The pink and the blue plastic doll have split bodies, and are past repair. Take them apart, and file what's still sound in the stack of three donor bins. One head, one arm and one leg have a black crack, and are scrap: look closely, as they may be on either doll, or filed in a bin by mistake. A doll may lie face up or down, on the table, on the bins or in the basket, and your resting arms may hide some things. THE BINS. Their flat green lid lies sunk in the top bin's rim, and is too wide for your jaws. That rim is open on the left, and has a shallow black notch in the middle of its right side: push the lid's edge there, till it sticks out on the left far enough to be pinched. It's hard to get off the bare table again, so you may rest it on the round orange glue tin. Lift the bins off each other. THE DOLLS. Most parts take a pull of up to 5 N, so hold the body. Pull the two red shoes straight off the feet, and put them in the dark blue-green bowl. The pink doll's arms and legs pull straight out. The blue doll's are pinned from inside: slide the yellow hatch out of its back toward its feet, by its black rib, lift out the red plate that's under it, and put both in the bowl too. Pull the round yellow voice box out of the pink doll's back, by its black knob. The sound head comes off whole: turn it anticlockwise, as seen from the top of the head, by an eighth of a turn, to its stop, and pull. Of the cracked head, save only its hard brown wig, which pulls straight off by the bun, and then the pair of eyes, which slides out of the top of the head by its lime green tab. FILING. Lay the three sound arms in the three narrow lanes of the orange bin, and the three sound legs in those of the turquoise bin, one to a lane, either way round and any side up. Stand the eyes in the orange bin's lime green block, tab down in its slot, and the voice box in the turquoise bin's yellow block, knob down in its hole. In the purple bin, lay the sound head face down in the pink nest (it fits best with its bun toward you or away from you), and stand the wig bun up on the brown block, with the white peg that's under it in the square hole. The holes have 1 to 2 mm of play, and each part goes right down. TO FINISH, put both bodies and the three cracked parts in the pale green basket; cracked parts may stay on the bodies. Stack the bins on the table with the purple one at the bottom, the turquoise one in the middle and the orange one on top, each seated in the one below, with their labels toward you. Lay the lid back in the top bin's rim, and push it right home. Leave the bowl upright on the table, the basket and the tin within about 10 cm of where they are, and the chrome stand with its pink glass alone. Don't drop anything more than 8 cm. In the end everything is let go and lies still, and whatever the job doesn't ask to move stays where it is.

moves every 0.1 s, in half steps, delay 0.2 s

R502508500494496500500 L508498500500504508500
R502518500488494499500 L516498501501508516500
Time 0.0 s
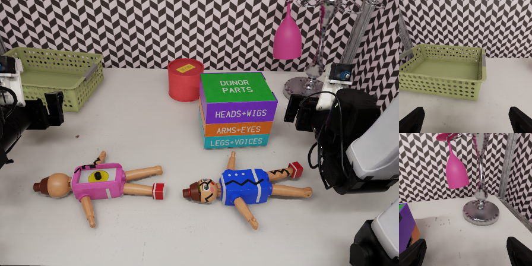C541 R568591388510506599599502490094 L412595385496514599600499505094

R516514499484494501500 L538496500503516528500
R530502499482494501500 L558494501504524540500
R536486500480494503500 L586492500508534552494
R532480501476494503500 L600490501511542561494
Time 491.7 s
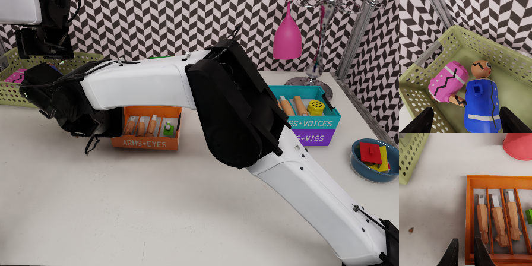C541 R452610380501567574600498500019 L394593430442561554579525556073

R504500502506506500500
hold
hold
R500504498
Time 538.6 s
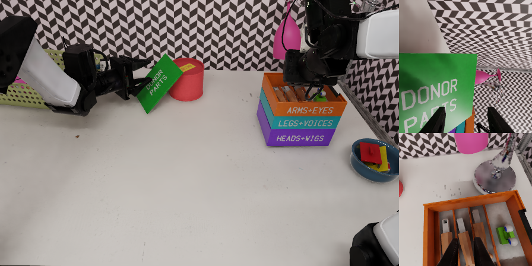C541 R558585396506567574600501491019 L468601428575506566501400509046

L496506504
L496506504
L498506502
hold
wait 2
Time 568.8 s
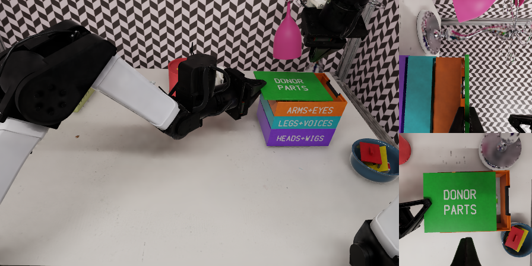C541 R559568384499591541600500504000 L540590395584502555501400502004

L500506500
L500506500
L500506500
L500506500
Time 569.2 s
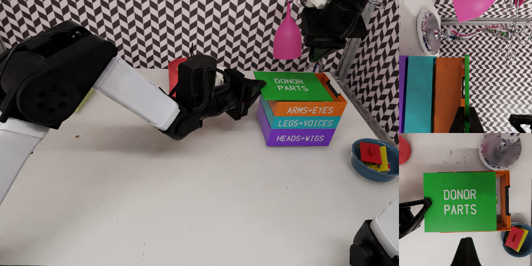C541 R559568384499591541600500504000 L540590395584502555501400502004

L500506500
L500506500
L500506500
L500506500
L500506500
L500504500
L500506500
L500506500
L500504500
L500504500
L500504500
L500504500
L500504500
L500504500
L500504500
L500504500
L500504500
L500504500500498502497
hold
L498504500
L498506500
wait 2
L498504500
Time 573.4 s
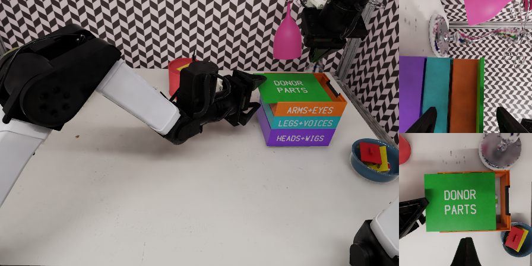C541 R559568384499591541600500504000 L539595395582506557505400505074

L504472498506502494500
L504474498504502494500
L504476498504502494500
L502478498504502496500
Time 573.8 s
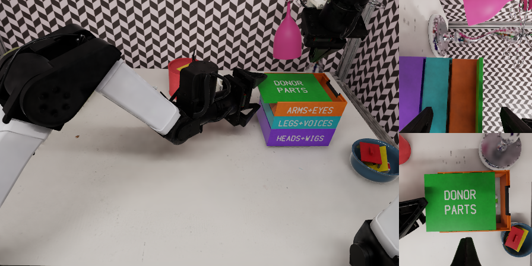C541 R559568384499591541600500504000 L539594395582505557504400504074

L502480498
L502484500
L502482500
L502480500502500496500
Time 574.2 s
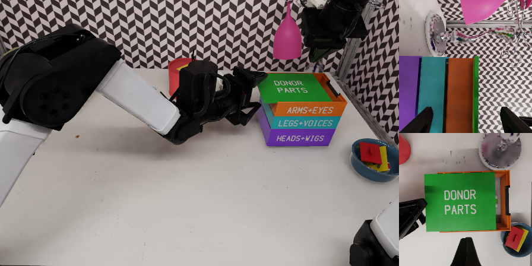C541 R558568384499591541600500504000 L539593395582504557503400503074

L492480494
L485478487504500496500
L463478476
L448480464
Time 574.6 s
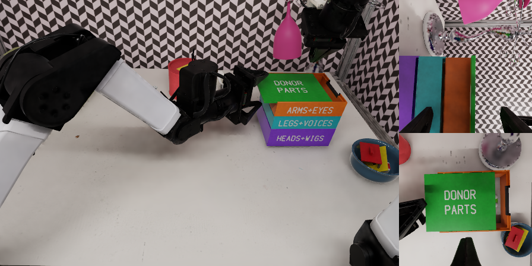C541 R558568384499591541600500504000 L539592394582503557502400502074

L432480459
L424476463502496496500
L404472452500492498500
L384470445498488500500
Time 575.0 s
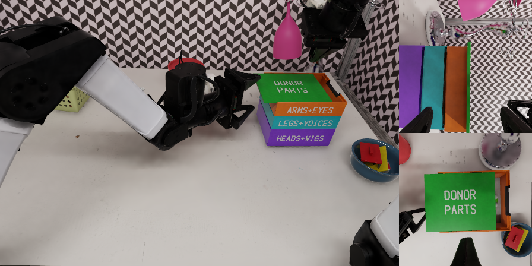C541 R558568384499591541600500504000 L532591387583503555502400502074

L369470440498486502500
L367466440498484502500
L367476440496484504500
L367488438494484506500
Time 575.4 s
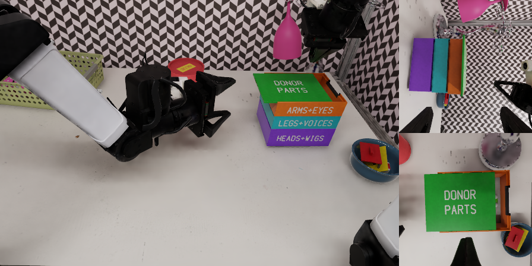C541 R558568384499591541600500504000 L514586375581505558504400504074

L369492440494484506500
L369496440492482508500
L392502453492484506500
L415508466492486506500
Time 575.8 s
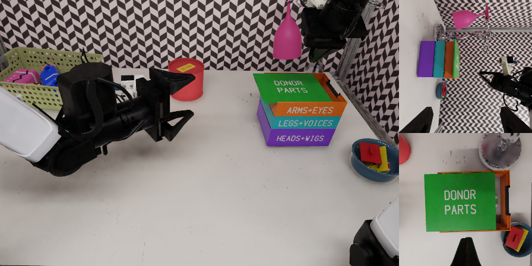C541 R558568384499591541600500504000 L493578363578503563502400502074

L451530486490490508500
L472548499485492511500
L484552503485494511500
L486548505485494511500
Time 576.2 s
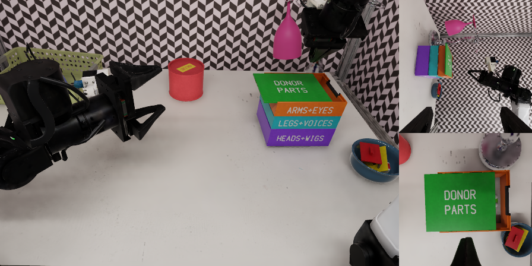C541 R558568384499591541600500504000 L485573358575499566500400499074

L486544505488494509500
L486542505488494509500
L488534503490496508500
L492524504494496506500
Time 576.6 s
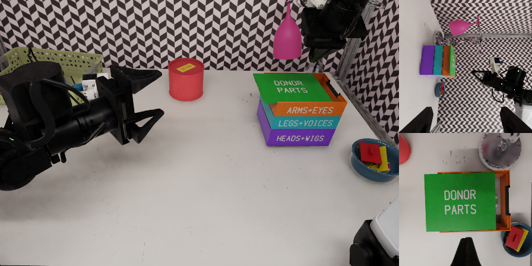C541 R558568384499591541600500504000 L484576358575503566502400503074

L496512502
L498504500
hold
hold
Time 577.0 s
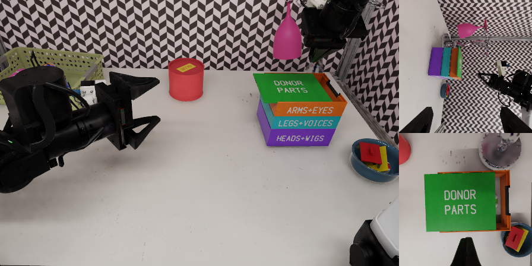C541 R558568384499591541600500504000 L483579359573507567504400506074

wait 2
R496500496496502500500
R492500492492504500500
R474494497488506499500
R458486506484506499500
R426484533488506499500
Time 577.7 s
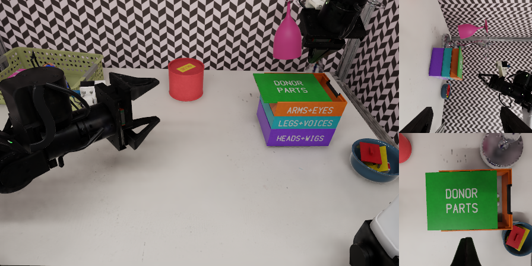C541 R557568383498592539600500504000 L483579359573507568505400506074

R406492548488506501500
R393532553488504501500
R391568555488504499500
R426608533486504497500
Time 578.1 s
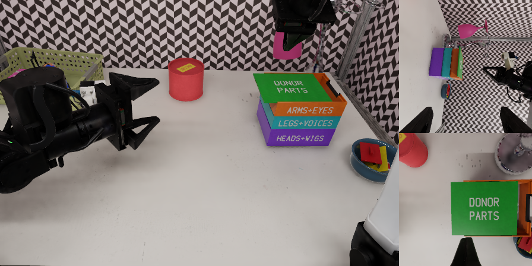C541 R540565392495593537600503507000 L483579359573507568505400506074

R453622526490506496500
R483612513494506496500
R497596512496506496500
R507564514
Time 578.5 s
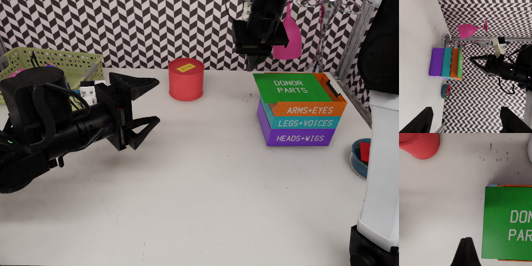C541 R529584392496596526600501508000 L483579359573507568505400506074

R515540517
R523518517
R529502515
R539492516
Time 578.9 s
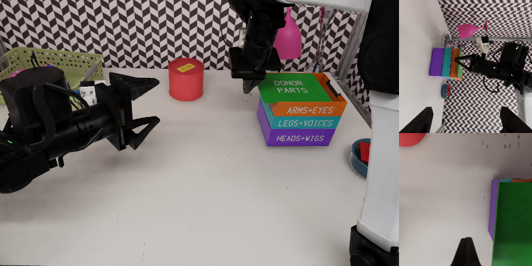C541 R529594392498597524600501508000 L483579359573507568505400506074

R544488512
R542484508
R538484504
R534484504502498500500
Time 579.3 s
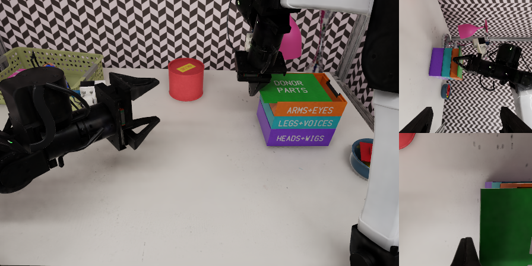C541 R534595394498597525600500505000 L483579359573507568505400506074

R534488502
R532490501
R532490499
R528490499
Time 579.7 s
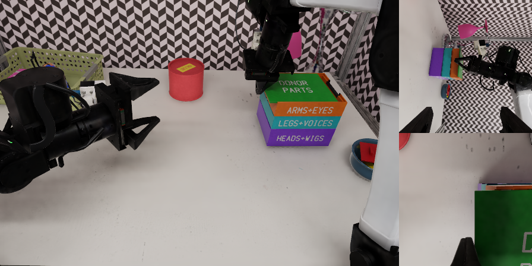C541 R538595395498597526600501506000 L483579359573507568505400506074

R524490499
R518490499
R514490497
R514490499
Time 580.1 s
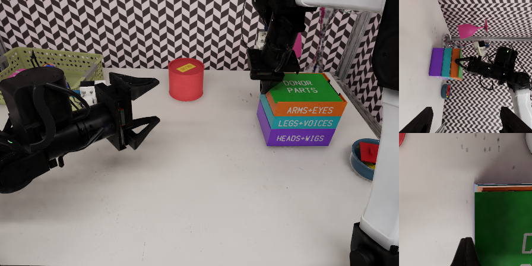C541 R540595395498597525600501506000 L483579359573507568505400506074

R512488499
R512490499
R506494498
R502498498
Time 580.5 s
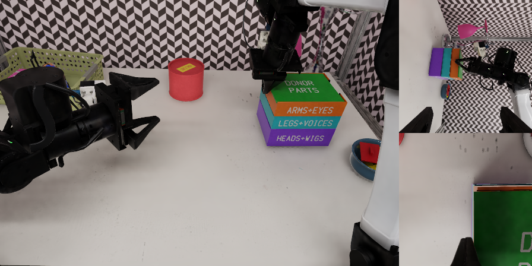C541 R541594395498596526600501506000 L483579359573507568505400506074

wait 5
R504502498
R508502498
R506502498
R506502498
R506502498
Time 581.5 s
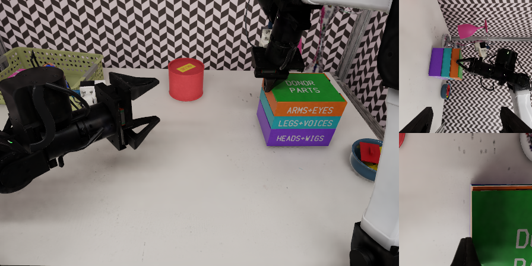C541 R542593395497596526600501506000 L483579359573507568505400506074

R506502498
R506502498
R506502498
R506502498
R506500500
R506500500
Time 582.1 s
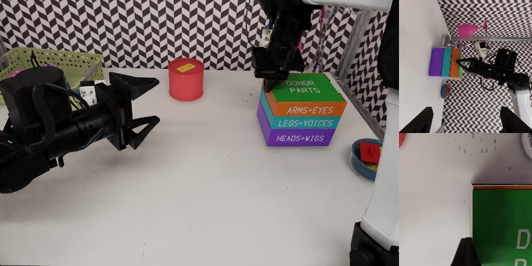C541 R542593394497596526600501507000 L483579359573507568505400506074

R506500500
R504500500
R504500500
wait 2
R498500498500504498500
R492500498
R480502489496504496500
R471502483492502494500
R467476484494502496500
R464448494
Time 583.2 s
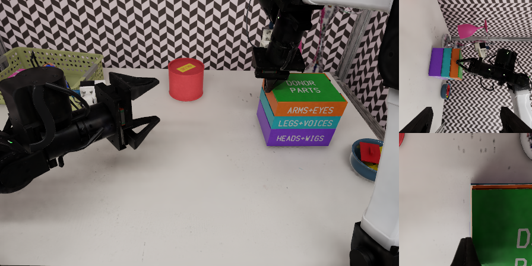C541 R542593393499597525600500505000 L483579359573507568505400505074

R464422508508502504500
R470418509512500505500
R489432467510500502521
R505434432512500503521
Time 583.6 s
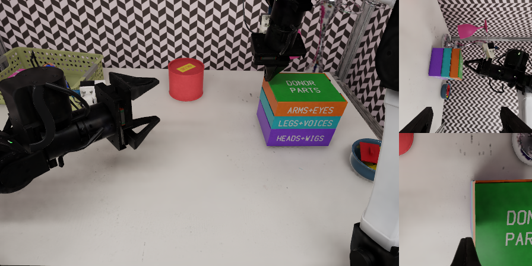C541 R540582393500596528600498505000 L483579359573507568505400505074

R516426409518500505540
R520416403524500507529
R509432428522500507527
R500456454516500507513
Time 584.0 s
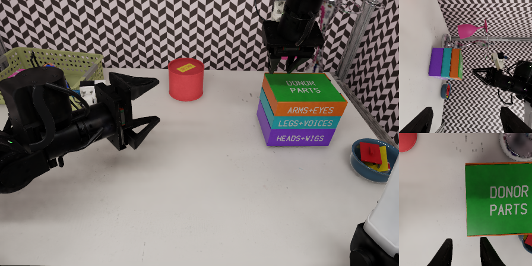C541 R545571380501594535600498504047 L483579359573507568505400505075

R489486483506500504506
R482506497
R478508505
R478506505
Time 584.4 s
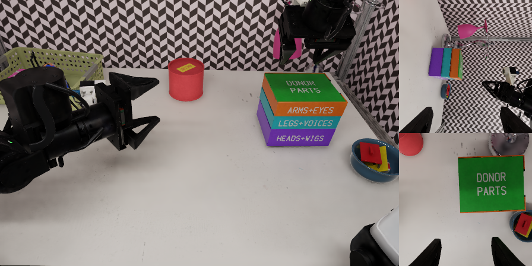C541 R548565374500591541600498504059 L483579359573507568505400505075

R478506505
R478506507
R480506507
R486504509
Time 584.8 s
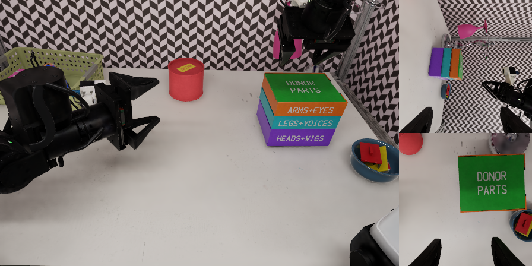C541 R547565373500591541600498504059 L483579359573507568505400505075

R490504510
R494502508
R494500506
R496498502
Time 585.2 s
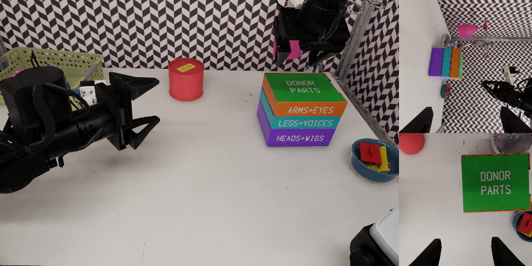C541 R546566374499591541600499504059 L483579359573507568505400505075

hold
hold
hold
hold
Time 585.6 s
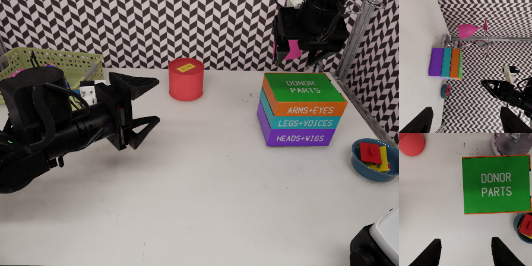C541 R546565375499591541600500504059 L483579359573507568505400505075

hold
hold
hold
hold
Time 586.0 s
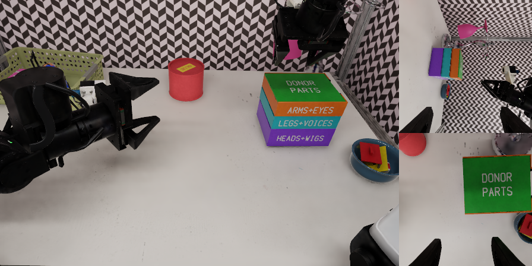C541 R545565374499591541600500504059 L483579359573507568505400505075

hold
hold
hold
hold
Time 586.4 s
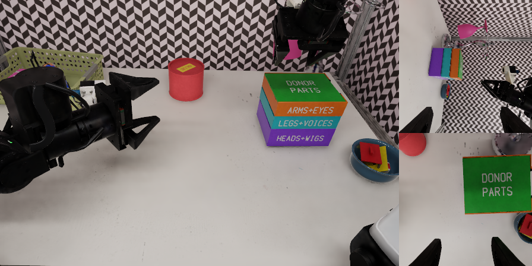C541 R545565374499591541600500504059 L483579359573507568505400505075

hold
hold
hold
hold
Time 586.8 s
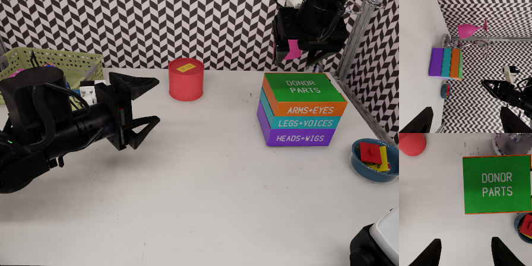C541 R545565374499591541600500504059 L483579359573507568505400505075

done
